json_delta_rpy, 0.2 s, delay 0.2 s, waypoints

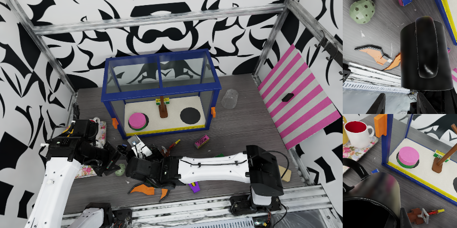R 214 127 193, 78 31 -55, 47 -86 19, 7. L 167 210 212, 11 -45 -89, 65 -65 40, 38. Camera -93 30 889, 56 -4 -83, -10 -99 -3

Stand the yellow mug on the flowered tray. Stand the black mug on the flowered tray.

{"right": {"position": {"x": -0.2, "y": 0.1, "z": 0.3}, "rotation": {"roll": 0.0, "pitch": -0.2, "yaw": -0.1}, "grip": 0.00}, "left": {"position": {"x": 4.0, "y": -21.0, "z": -29.7}, "rotation": {"roll": -0.3, "pitch": -0.4, "yaw": -0.5}}}
